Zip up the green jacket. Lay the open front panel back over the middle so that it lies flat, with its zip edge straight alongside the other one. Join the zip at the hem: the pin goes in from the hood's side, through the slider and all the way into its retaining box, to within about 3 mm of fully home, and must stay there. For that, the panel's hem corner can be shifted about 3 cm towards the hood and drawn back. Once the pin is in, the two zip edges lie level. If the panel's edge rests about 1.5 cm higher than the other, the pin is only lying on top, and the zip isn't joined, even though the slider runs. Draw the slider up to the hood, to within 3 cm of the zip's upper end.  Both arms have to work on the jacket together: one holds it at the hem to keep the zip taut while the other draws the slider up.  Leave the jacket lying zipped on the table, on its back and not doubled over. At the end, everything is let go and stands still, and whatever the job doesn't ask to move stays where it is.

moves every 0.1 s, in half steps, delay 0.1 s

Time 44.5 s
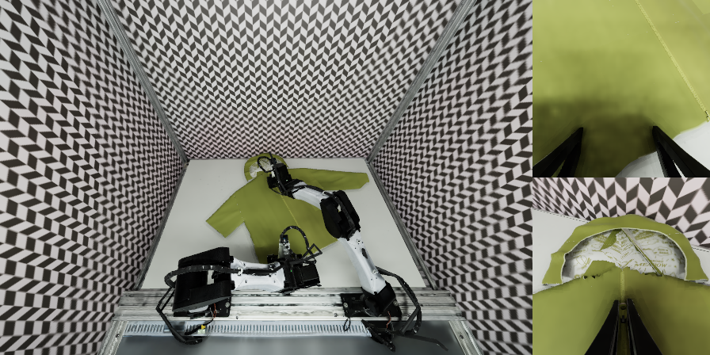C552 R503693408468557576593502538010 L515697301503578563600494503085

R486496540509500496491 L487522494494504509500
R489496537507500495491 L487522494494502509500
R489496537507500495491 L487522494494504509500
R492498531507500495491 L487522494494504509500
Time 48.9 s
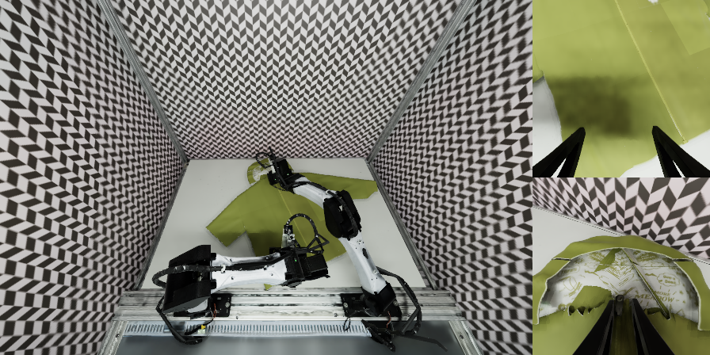C552 R505686407470560574592498539023 L516681303500580560600499501085

R497440506511502508500
R503482505
R506516501
R506528499492500497500
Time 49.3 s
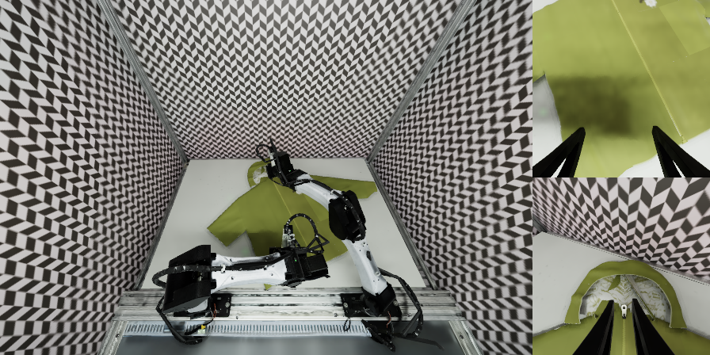C552 R503672408467551579592500539023 L517681303500580560600499501085

R506528499492500497500
R506526499494500497500
R504524499494500497500
R502524500
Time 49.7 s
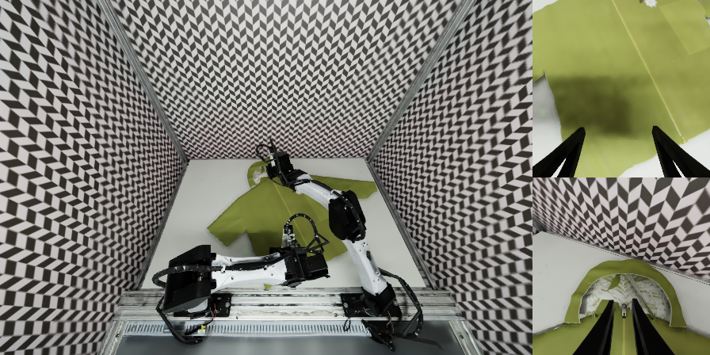C552 R503673407467551579592500539023 L517681303500580560600499501085

R500522500
R500520500
R498518500
R498514502
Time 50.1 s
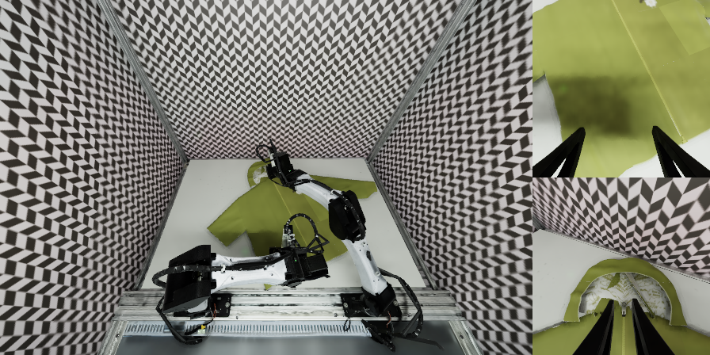C552 R503674407467553579592500539023 L517681303500580560600499501085

R498512502
R498506502
hold
R498490502
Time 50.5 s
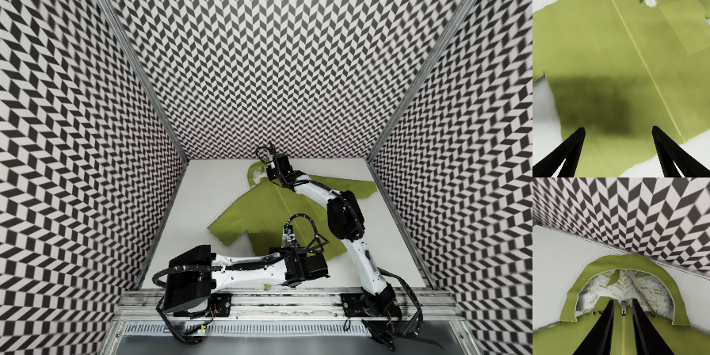C552 R503677407468554578592500539023 L517681303500580560600499501085

R500490502
R500492500
R500496500
R500494500
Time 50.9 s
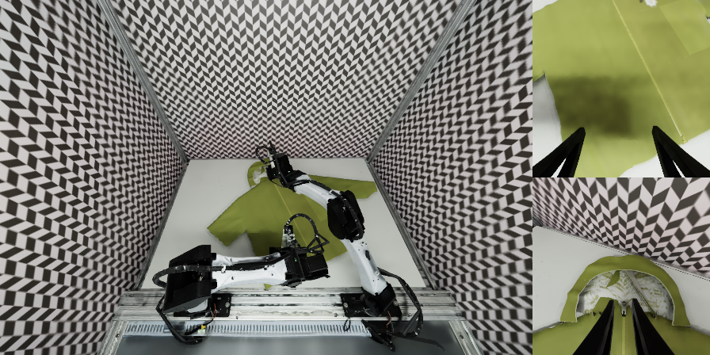C552 R503676407468554578592500539023 L517681303500580560600499501085

R500494500
R500496500
R500496500
R500496500
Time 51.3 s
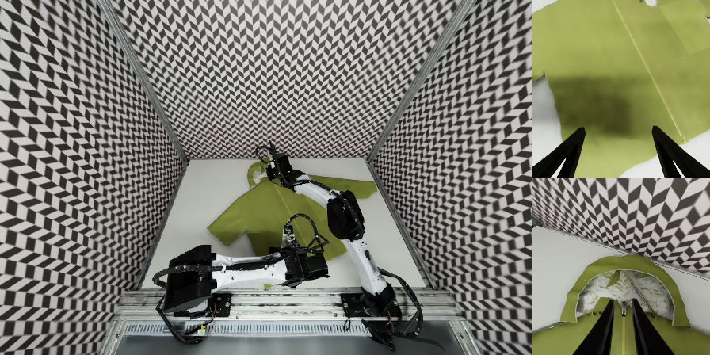C552 R503676407468554578592500539023 L517681303500580560600499501085

R500496500
R500496500
R500496500
R500496500
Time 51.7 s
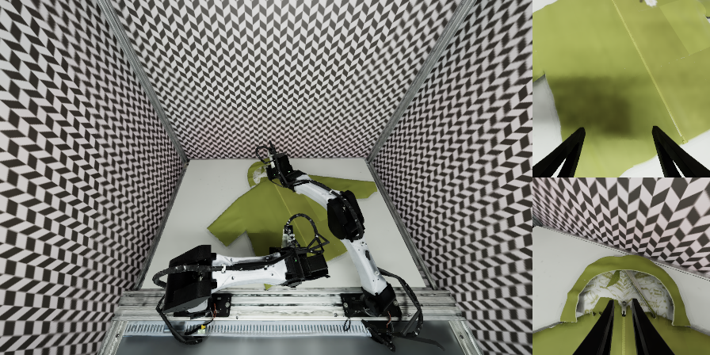C552 R503676407468554578592500539023 L517681303500580560600499501085

R500496500
hold
hold
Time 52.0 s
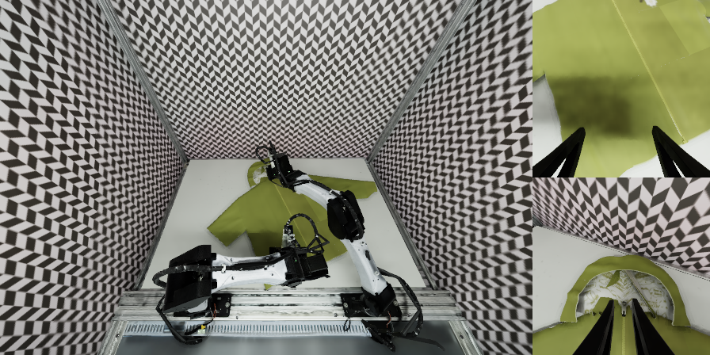C552 R503676407468554578592500539023 L517681303500580560600499501085

done
